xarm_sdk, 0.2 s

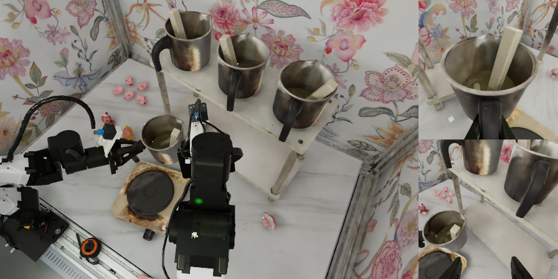R 321 -133 405, 76 51 -40, 59 -80 10, 49. L 301 91 201, 79 -57 -22, -58 -81 1, 18. Camera 51 -301 880, 47 28 -84, 51 -86 0
right.set_servo_cartesian([320.8, -132.5, 404.6, 166.2, -65.4, 48.9])
right.set_gripper_position(447)
left.set_servo_cartesian([300.5, 91.1, 200.8, 178.3, -77.2, -34.1])
left.set_gripper_position(163)

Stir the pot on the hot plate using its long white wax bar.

right.set_servo_cartesian([303.6, -119.7, 367.8, 169.6, -59.0, 56.7])
right.set_gripper_position(458)
left.set_servo_cartesian([272.3, 97.6, 164.5, 179.5, -71.7, -33.5])
left.set_gripper_position(0)
